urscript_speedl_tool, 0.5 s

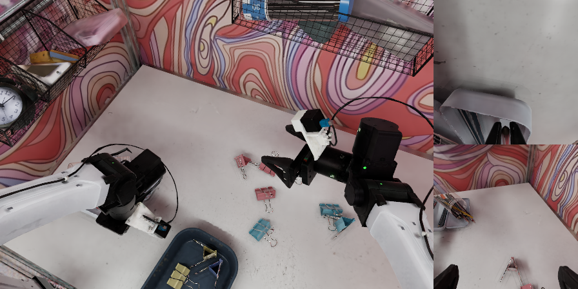R 136 507 313, -76 32 57, 61 2 79, 94. L -230 674 206, -24 97 4, -39 -6 -92, 7. Camera 722, 0 85 53, 100 0 0

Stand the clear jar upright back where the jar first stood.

speedl(in_tool([0.000, 0.000, 0.000, 0.00, 0.00, 0.00]), a=5) # right
rq_move(0) # right
speedl(in_tool([-0.018, 0.005, -0.077, -0.01, 0.00, 0.00]), a=5) # left
rq_move(232) # left
